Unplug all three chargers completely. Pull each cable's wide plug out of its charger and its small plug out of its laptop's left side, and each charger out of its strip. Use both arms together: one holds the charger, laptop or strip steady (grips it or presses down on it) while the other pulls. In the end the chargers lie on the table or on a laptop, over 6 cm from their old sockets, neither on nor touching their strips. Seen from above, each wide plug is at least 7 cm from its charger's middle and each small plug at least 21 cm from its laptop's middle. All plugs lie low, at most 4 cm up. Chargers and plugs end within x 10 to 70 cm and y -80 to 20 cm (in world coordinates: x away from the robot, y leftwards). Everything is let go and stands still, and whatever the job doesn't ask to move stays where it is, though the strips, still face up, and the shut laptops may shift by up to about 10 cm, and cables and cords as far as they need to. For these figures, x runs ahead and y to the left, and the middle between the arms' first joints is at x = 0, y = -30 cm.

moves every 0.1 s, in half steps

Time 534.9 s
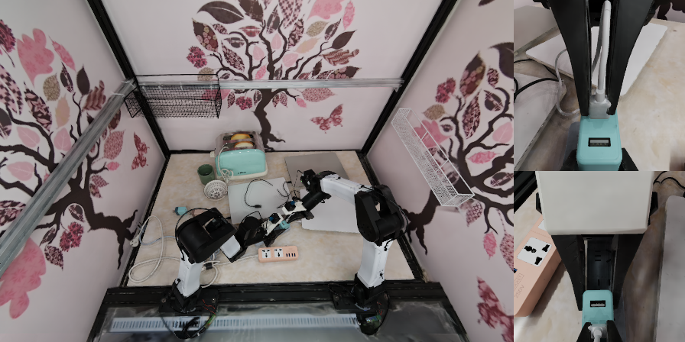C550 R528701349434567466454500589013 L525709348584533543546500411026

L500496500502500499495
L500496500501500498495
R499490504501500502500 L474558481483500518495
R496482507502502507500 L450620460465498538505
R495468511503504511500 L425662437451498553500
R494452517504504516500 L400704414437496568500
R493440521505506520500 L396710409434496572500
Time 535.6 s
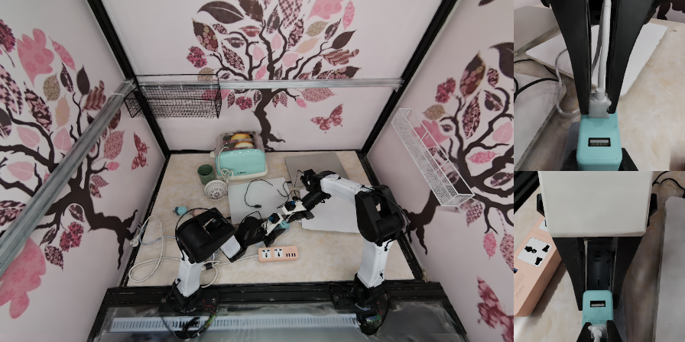C550 R528700349434567466454500589013 L525709348584533543546500411026

R490428522507506522500 L392712406431496573500
R490422524508506525500 L392712406431496573500
R491414527509508527500 L392712406431496573500
R499414529508508525500 L392712406431496573500
R509412529508506525500 L392712406431496573500
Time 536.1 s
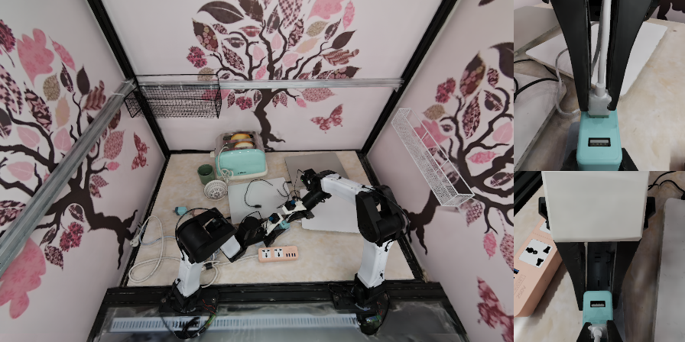C550 R528698350433566467455499589013 L525709348584533543546500411026

R524416529504504516500 L423664430449498555500
R536442520501500502500 L453616457466500537500
R539468502494494492500 L480550480485500517500
R541484494491492487500 L508484502503502495500
R532492496492494490500 L504492499
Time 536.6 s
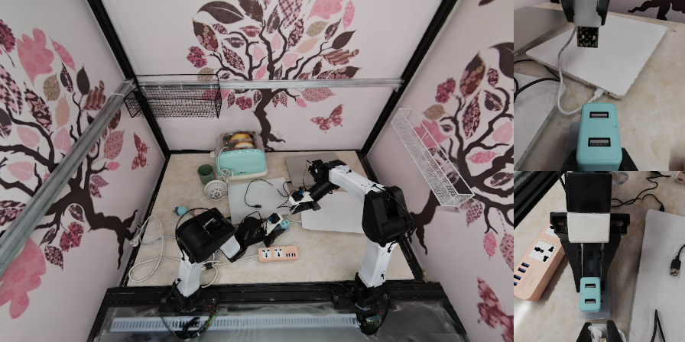C550 R533688353432566468455496589013 L525709348584533544546500411026

R524500496492496492500 L502496499
R517502498493498496500 L502496499
R512502503
R509500506
R509500506
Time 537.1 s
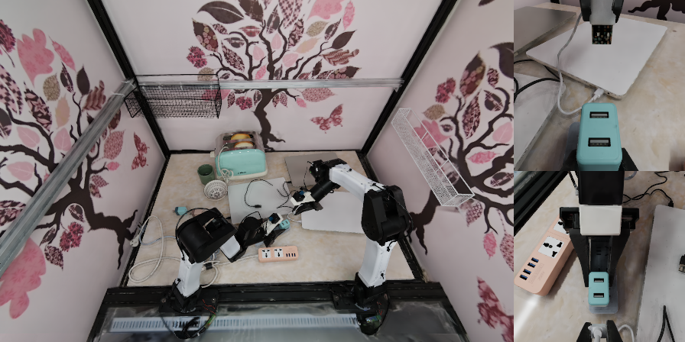C550 R535689352434567466453499588013 L525709348584533544546500411026

R507500506
R506500502
hold
hold
hold
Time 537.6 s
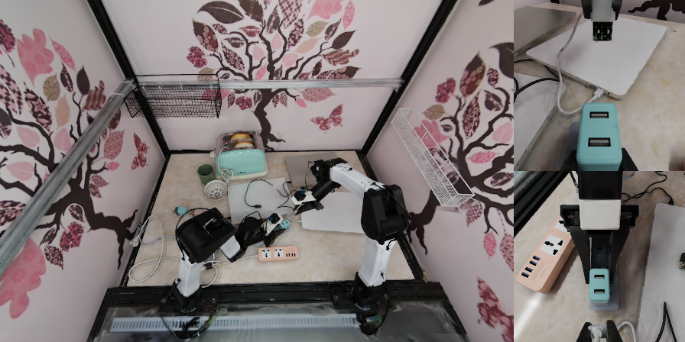C550 R536689353434567465453500588013 L525709348584533544546500411026

hold
hold
R504502507507512496500 L500500500
R510504511513522491500 L498502499500500500500
R522504502515540483500 L498498499499500502514
R532496496517554475500 L498496499499500502510
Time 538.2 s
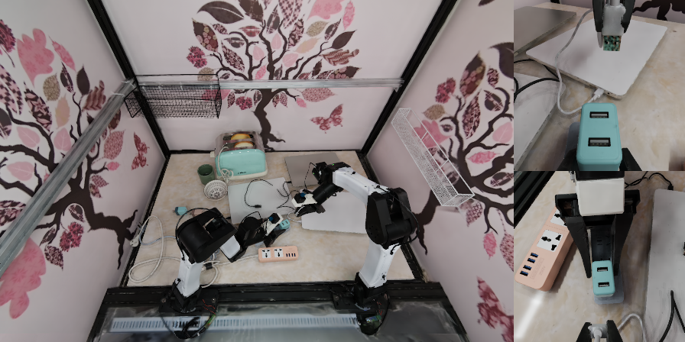C550 R538691351435571472462502593013 L525709348584533544546499411034

R537492493514564471500 L497492497500500500515
R538496495510570470500 L495486497500500500508
R541508494506572469500 L482486489500500500506
R541518492504574468500 L471488484
R541522492504576468500 L433524464482500522500
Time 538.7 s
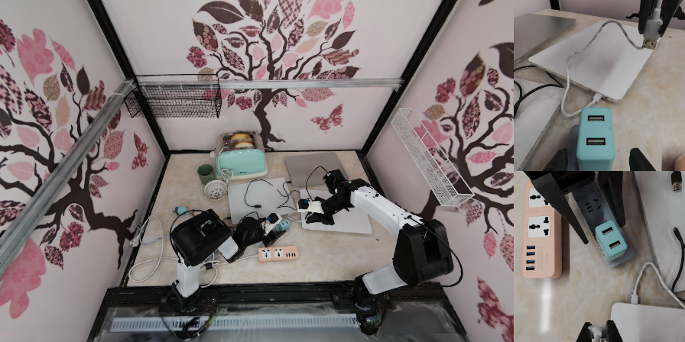C550 R547692345446584497502504600013 L523706346584532544546500411045

R539524494504574468500 L403552450469500540500
R538530495502576469500 L394558448466502551508
R540536498501578471500 L398562447465504557508
R537542499500574475500 L423552461475504547507
R534542503502570478500 L443538473484504537500
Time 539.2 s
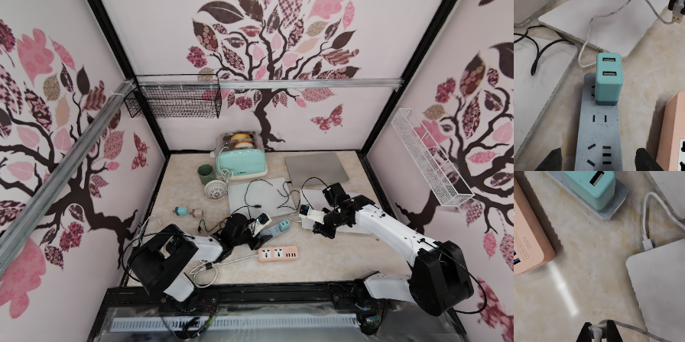C550 R555699338467594509542506590013 L509706341576552540548499412055

R529548508501562480500 L463532482489504526500
R525554508502558478500 L476524488493504519500
R518560511501544480500 L487516495495504511500
R511566513497532479500 L491508496498502508500
R507560512498520483500 L494504498
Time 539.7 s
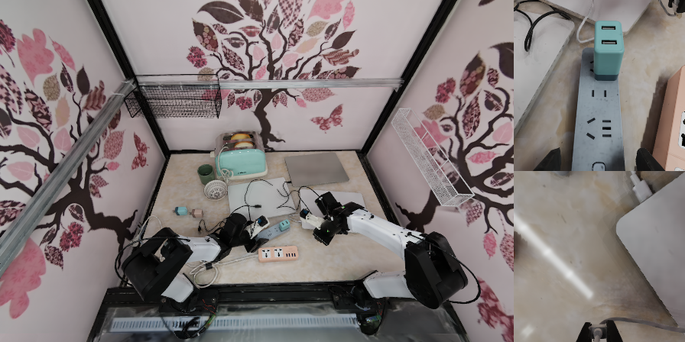C550 R559711337485598508565504576013 L506709339572559537546499411055

R503548511500512485500 L494502498
R501528511504508491500 L496500501
R499514512507506496500
R496504514511504499500
R496502514510502501500
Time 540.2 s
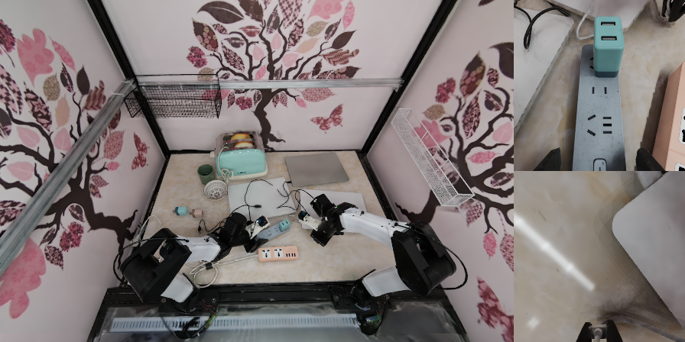C550 R560716337490599505567503574013 L505710339571560537546500411055

R495502511510502501500
R496502509508502500500
R496502507508502500500
R498500506
R499498504
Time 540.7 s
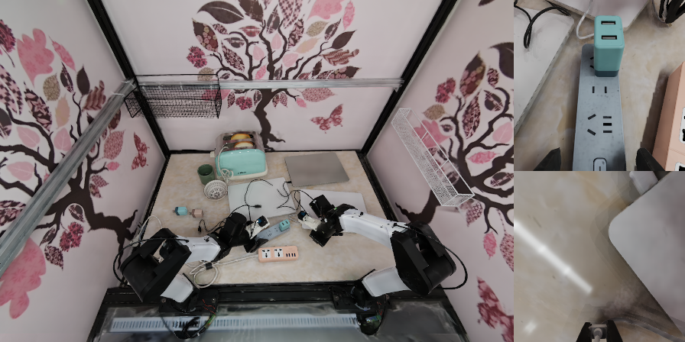C550 R560717337490599508568501573013 L505710339571560537546500411055

R499496504
R499494504
hold
hold
hold
hold
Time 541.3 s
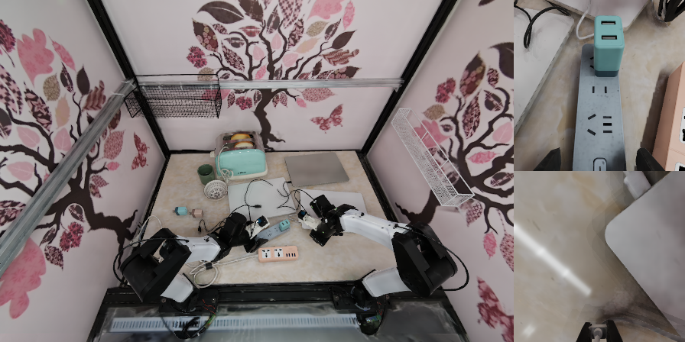C550 R559716338490599510568500573013 L505710339571560537546500411055

R501500498498498501529
R501500498498498499529
R504488491494500498519
R508476484493500496500
R510438484494500498500
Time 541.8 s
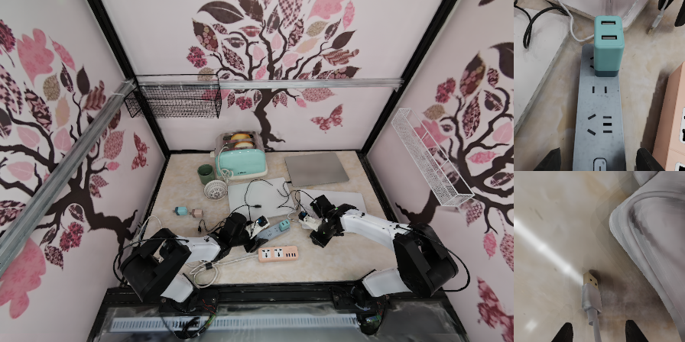C550 R560715336491599507568501573041 L505710339571560537546500411055

R507404489499500504500
R497374505511500513500
R488366513520500520500
R468394519526508525507
R447426521529516530507
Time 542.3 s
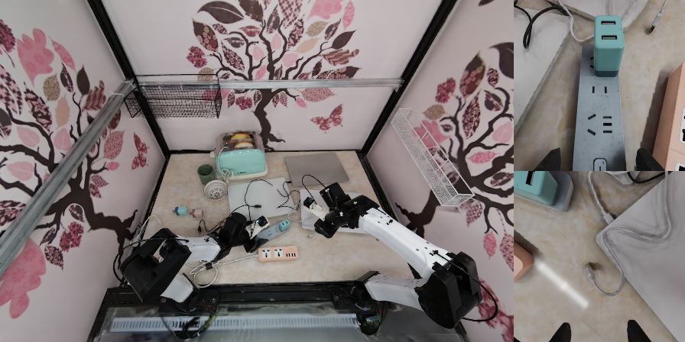C550 R558691340482596523570496572046 L505710339571560537546500411055

R424466524532528535511
R403488533536536543508
R390506533541544548509
R382508540547548551505
R388514535550546548500
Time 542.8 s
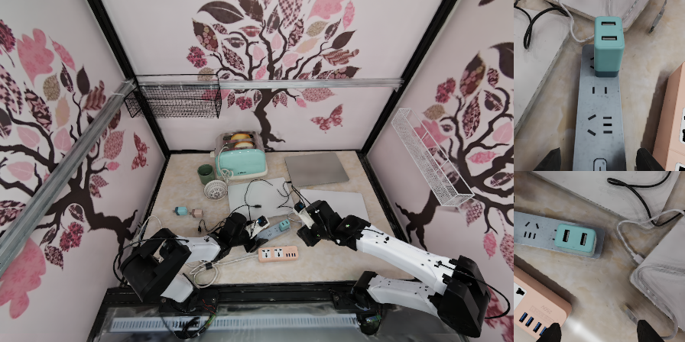C550 R540695337468585543579499561058 L505709339571560537546500411055

R399520532549544544500
R435524537536538530500
R464520542524530519500
R480496544517524515500
R487486536513516514500
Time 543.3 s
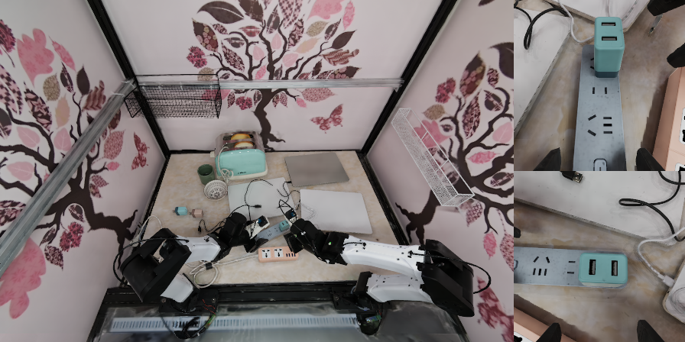C550 R531702339468575558586498550058 L505709339571560537546500411055

R492486525510510511500
R493490521508508508500
R495492517507506506500
R495494517507506506500
R496498514505504503500
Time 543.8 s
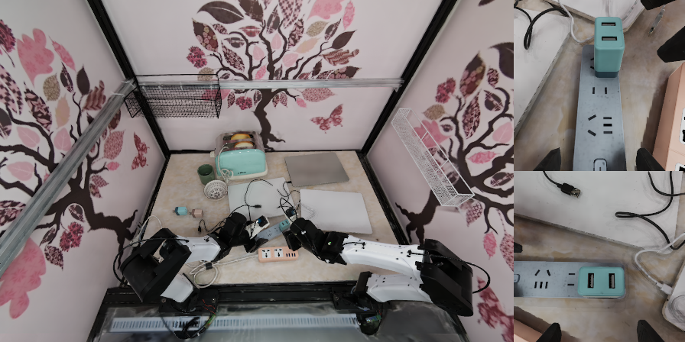C550 R530700341467572561588500548058 L505709339571560537546500411055

R498500508
hold
hold
hold
hold
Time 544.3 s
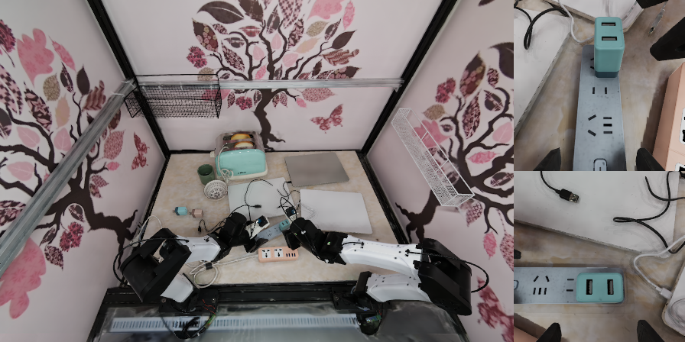C550 R530700342467571562588500547058 L505709339571560537546500411055

hold
R499508504 L505506503
R496514509 L513512505
R491522518 L528526513
R486526523 L542542521
R481528526 L543538519
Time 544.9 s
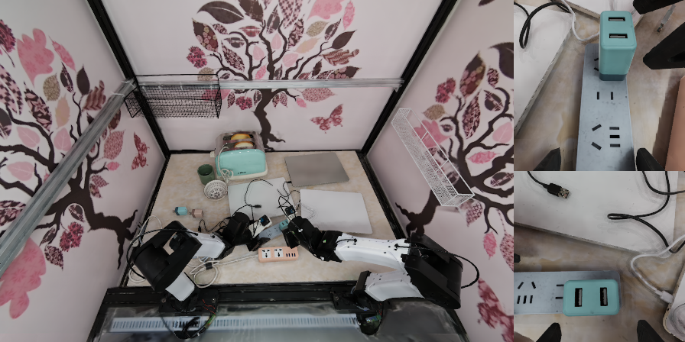C550 R530704344470572563589499545058 L507713342570561537547500411055

R476526527 L539526516
R474520522501494504500 L525510508
R475512518503494505500 L514510502
R477502510503492505500 L509508498
R480494507503492505500 L507510496
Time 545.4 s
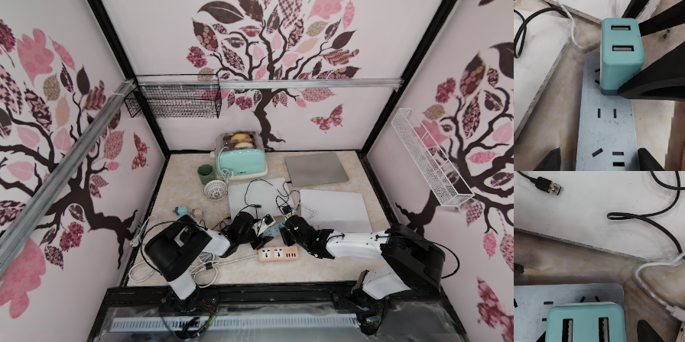C550 R528710349471572563590498544058 L511714344571559538547501412055

R483490504501494504500 L507512496
R485492500499494504500 L507512496
R487494501499494502500 L505510495
R487494501499494502500 L502508494
R489494501501496502460 L500508494497502503460
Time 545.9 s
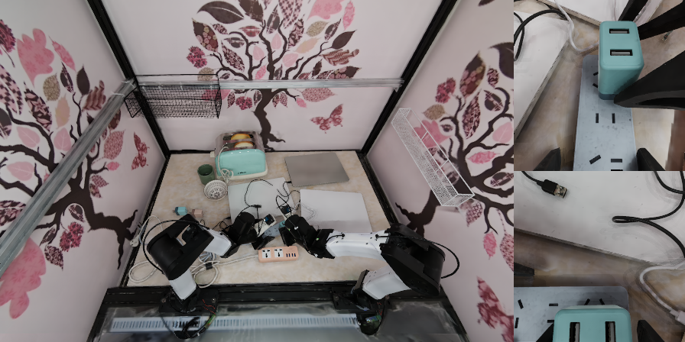C550 R527710349468572562589499546050 L512715344571559538547501412049

R491494502501498502460 L497508495497502503460
R495494503501498502460 L497508497497502503460
R497494503501500502460 L497508497498502501460
R495494503501500502460 L497508497498502501460
R495494503 L495508495
R494488507503502503490 L474542479486498515490
R495480513507504506490 L454576463475496526490
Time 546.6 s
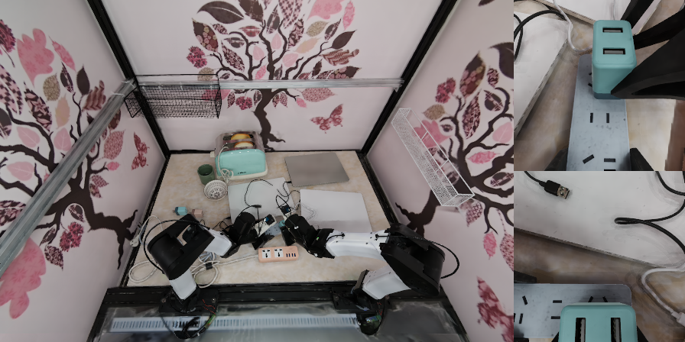C550 R527710349468572562589499547041 L513715344571559538546501411043

R493468521513506507490 L434598450468494537490
R492456529516508510490 L417620437459492545490
R492444537520512511490 L414624432459492547490
R493432544525514515490 L409628427456492549490
R496426547527514515490 L409628427456494549490
R497418551530516518490 L409628427456494549490
R506416547528516518490 L409628427456494549490
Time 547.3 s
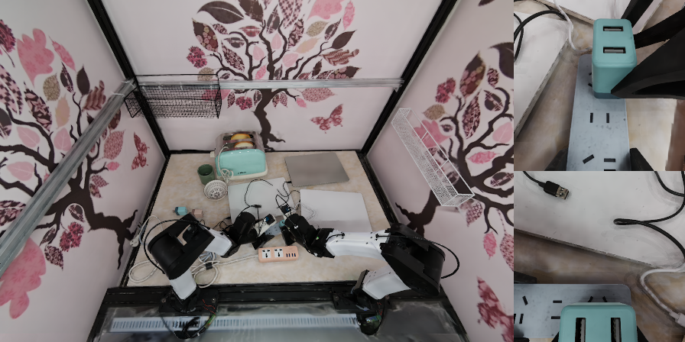C550 R527709349468572562589499546041 L513715344571559538547501412043

R515412545527514515490 L410628425456494549490
R527412530520510511490 L431600441465496538490
R542414515511506507490 L451574456475498526490
R551448495499502496490 L476538471486502513490
R552490468483494485490 L501502488498504499490
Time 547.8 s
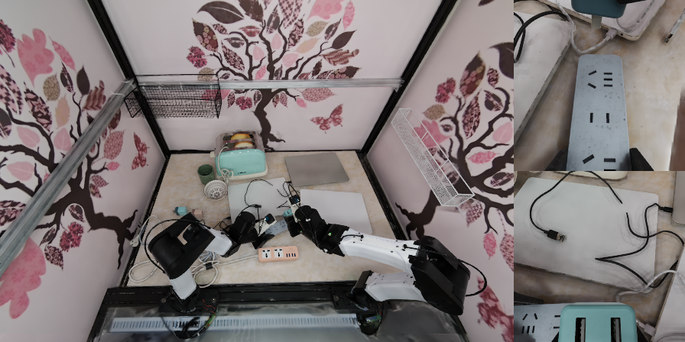C550 R531695353465564568590503544041 L513715345571559538547501412043

R538518464482492483490 L499504489
R528520472485494486490 L495508488
R517514482490496491490 L494508490
R511506488495498495490 L494508490
R510502492 L494508490
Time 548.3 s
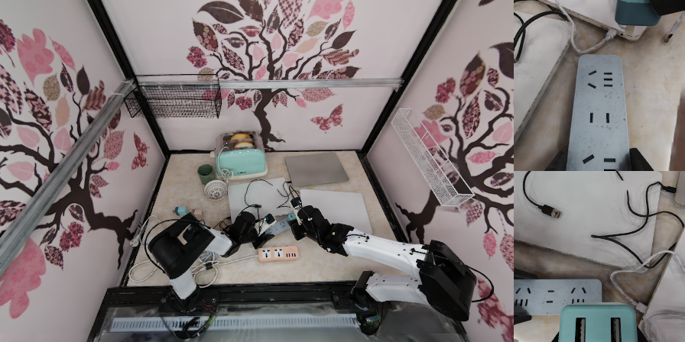C550 R534697349467571563589501546041 L513715345571559538547501412043

R508500494 L494508490
R507498496 L494508490
R505502497 L494508490
R505502497 L494508490
R502504499 L494508490
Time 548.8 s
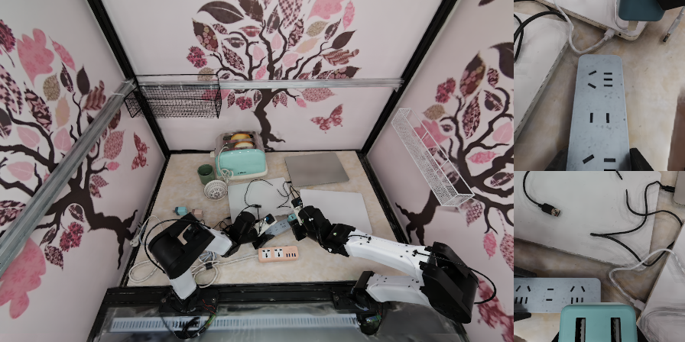C550 R535697349467571562589500547041 L513715345572559538546501411043

R502502499 L494508490
L494508492
L493508494
L495506497
L495506497
L497506497
L496506499
L498504499
L498504499
L498504499
L498504499
L498504501
L498504501
L498504499
L498504501
L498504501
L498504499
L498504499
R522508487488502491490 L498502499
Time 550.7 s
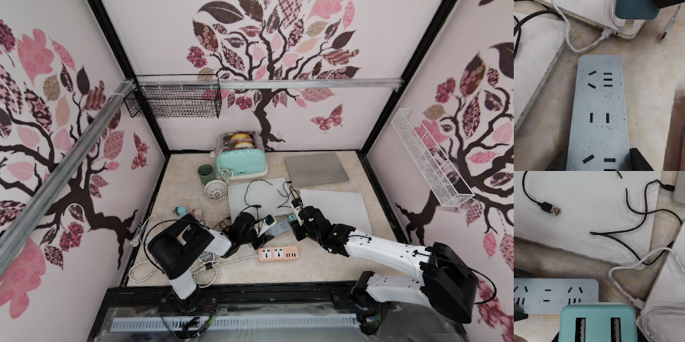C550 R535697349467571562589500546041 L513715344572559537546500411043

R544516474476504481490 L499500498
R575506459457508474490 L499498498498500501514
R592486449444512471490 L499498498498502501510
R597472447437514473490 L497492497500502500513
R601474437432512476490 L500482500504504499500
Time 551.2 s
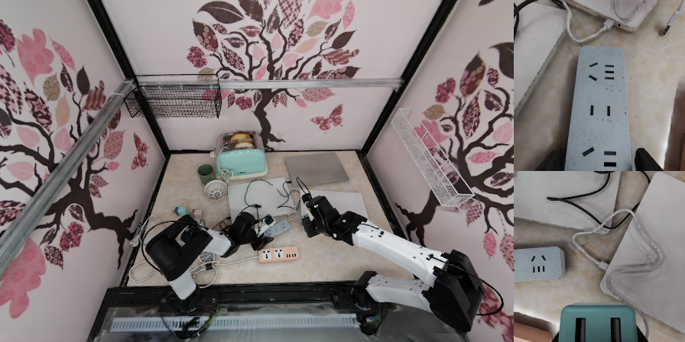C550 R550693346483587547593498537041 L511716343570562535548496412054

R606492433428508475490 L493478496507504498500
R607504429426504477490 L489474493509506498500
R609526431425498478490 L474458487511506497500
R610538434426494483490 L464444487514506495500
R611550438429490486490 L476426498520508487500
